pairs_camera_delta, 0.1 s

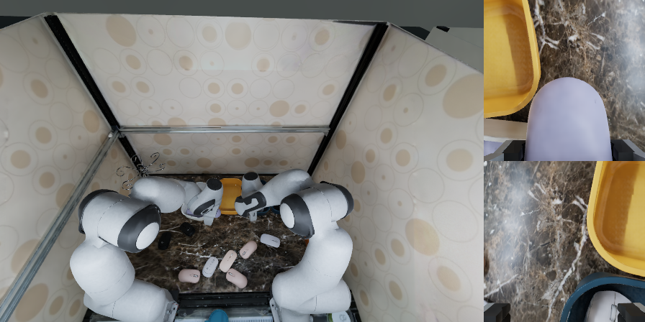R 41 283 1122, -1 75 67, -20 -65 73, 77. L -167 277 1082, -16 62 77, -13 76 -64, 57. Camera 1128, 3 -66 -75

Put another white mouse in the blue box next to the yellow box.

R: position x=-15 y=+24 z=-31 rotation rx=+1.7 ry=-4.5 rz=-5.3 grip=+1 | L: position x=-26 y=-27 z=+16 rotation rx=-1.1 ry=+0.2 rz=+3.0 grip=-41
